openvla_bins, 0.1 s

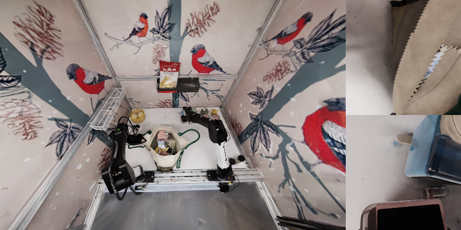R 125 32 1045, -21 4 98, 95 -24 21, 63. L -224 203 760, 53 32 79, 84 -32 -44, 10. Camera 884, 0 -65 -76

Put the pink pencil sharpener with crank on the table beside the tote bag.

128 130 130 128 128 128 65 128 128 128 128 128 128 14
